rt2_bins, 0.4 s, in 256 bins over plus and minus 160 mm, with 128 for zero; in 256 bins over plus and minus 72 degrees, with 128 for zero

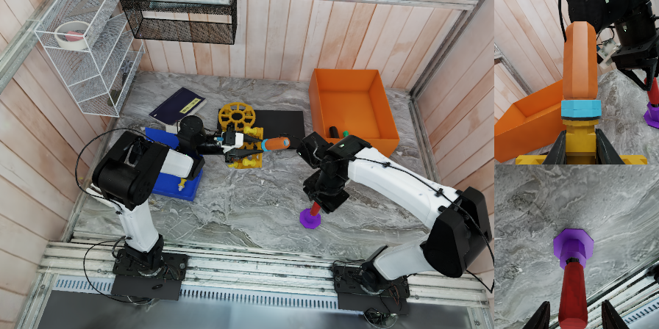R 174 -149 121, -2 0 -100, -72 -69 1, 45. L 295 27 203, 2 -100 3, -90 -3 -44, 22. Camera -186 33 894, 52 3 -85, 7 -100 1

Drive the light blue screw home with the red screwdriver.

0 128 128 128 128 128 128 130 128 128 128 128 128 128 209
